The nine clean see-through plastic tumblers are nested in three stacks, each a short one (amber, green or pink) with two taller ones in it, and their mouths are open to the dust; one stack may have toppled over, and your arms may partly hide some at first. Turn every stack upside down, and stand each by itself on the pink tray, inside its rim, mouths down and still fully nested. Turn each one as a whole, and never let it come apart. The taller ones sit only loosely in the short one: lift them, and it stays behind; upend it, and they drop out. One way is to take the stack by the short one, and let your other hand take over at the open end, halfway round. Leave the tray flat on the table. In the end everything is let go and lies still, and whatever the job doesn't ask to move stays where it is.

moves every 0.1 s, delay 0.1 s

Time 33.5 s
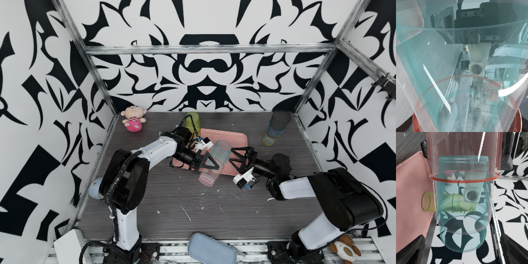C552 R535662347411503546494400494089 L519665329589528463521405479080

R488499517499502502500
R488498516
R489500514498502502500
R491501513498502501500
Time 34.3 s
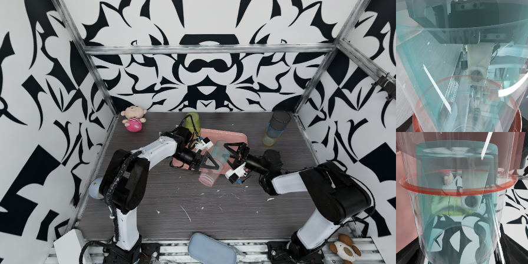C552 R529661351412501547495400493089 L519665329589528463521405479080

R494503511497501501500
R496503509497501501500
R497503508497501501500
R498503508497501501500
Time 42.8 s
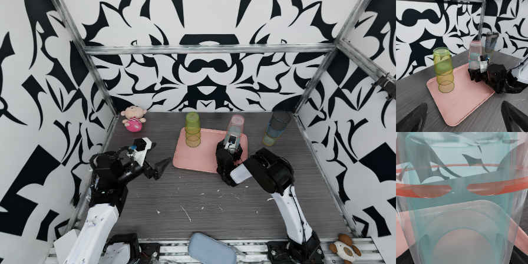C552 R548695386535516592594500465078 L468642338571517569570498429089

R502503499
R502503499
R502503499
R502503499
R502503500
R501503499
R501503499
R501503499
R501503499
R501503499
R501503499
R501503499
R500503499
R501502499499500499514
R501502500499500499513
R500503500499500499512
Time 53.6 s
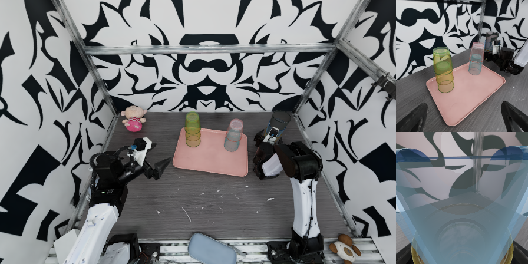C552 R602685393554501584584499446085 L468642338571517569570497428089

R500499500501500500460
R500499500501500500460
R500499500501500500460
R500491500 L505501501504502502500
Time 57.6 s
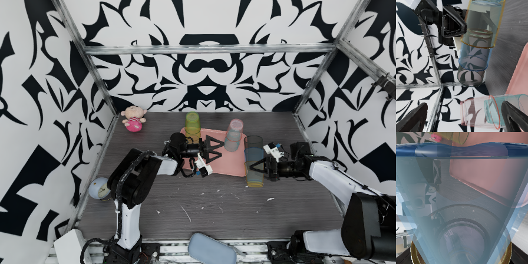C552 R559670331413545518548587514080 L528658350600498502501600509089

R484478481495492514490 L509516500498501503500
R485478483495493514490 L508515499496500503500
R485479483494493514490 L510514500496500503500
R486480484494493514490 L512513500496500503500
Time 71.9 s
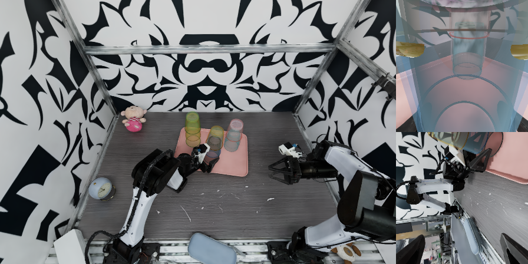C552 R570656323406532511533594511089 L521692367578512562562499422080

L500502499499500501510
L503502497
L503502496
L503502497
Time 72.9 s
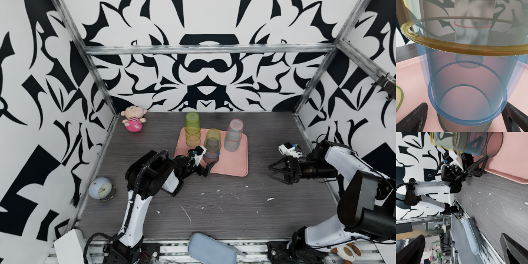C552 R570656323406532511533594511089 L514694362574521563565497424089

L483458484504503498500
L489440488507504496500
L492427489508504495500
L498435494509504494500
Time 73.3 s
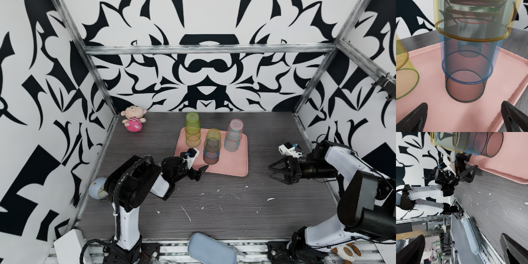C552 R570656323406532511533594511089 L505688355573528563566496425089

L502452498508504494500
L505477500505504496500
L505484500504504497500
L506479502506503496500
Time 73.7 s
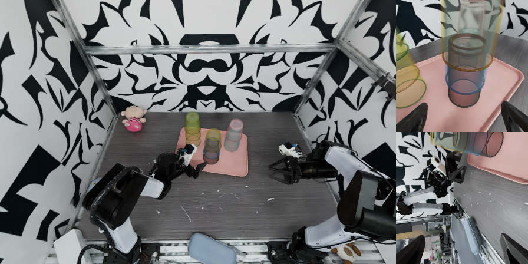C552 R570656323406532511533594511089 L504679354573526563566497425089

L506476502507503495500
L506475503507503495500
L505476504507502495500
L504477505507501495500
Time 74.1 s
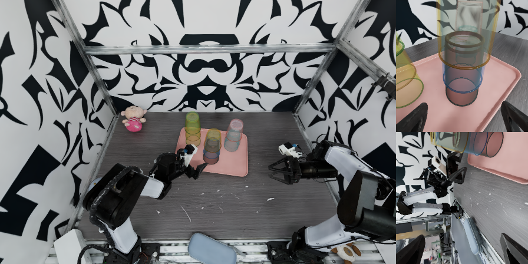C552 R570656323406532511533594511089 L504679353575526561564496423089

L503479505506500496500
L502484504505500497500
L500491503
L500499501
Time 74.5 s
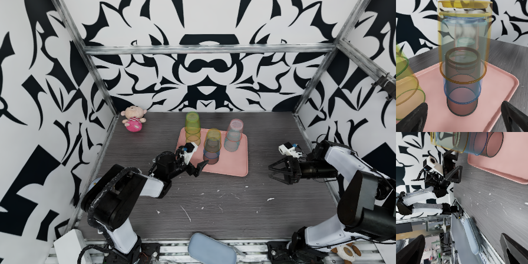C552 R570656323406532511533594511089 L505674354576520561563499422089

L499503500
L500504500
L500504500
L500504500
L500504500
L500504500
L500504500
L500504500
L500503500
L500503500
L500503500
L500503500
L500503500
L500503500
L500503500
L500503500
L500503500
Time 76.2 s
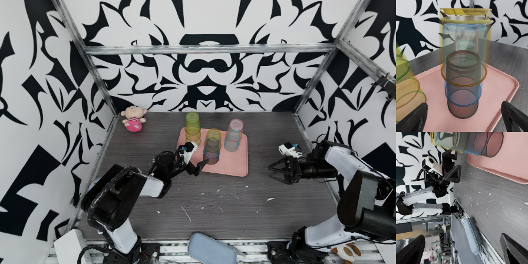C552 R570656323406532511533594511089 L505673355577519562563499422089

hold
hold
hold
hold
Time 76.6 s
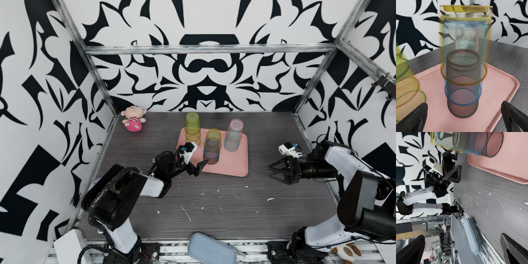C552 R570656323406532511533594511089 L505673355577519562563499422089

hold
hold
hold
hold
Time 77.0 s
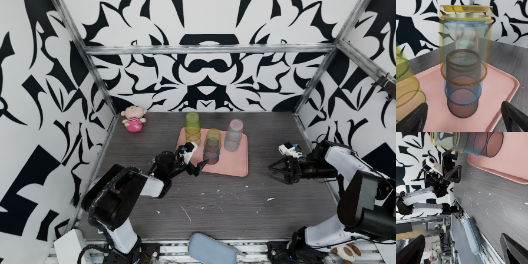C552 R570656323406532511533594511089 L505673355577519562563499422089

done
